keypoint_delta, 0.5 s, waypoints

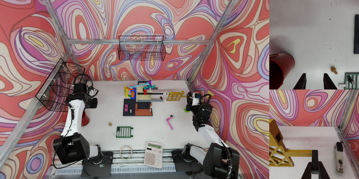R 423 698 480, -3 26 97, 100 0 3, 10. L -292 690 426, 4 91 40, 100 -5 1, 27. Camera 890, 1 77 64, 100 -1 0

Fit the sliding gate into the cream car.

R483500496515498502495498500 L500500500504499500495500500
